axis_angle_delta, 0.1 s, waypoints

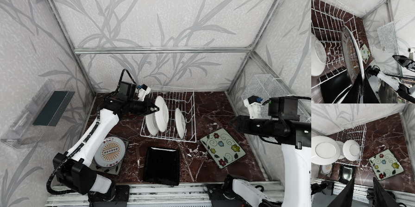R 207 -283 350, 60 25 -76, 0 -95 -32, 40. L 313 57 323, 26 -82 -52, -29 -58 76, 4. Camera -114 66 876, 64 -1 -77, -1 -100 0

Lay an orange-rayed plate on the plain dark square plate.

right position: 0.1 -0.1 0.0; rotation: 0.78 -0.36 -0.51 0.4; gripper: 4.0
left position: -8.4 0.8 2.5; rotation: 0.83 -0.53 -0.15 15.6; gripper: 0.0
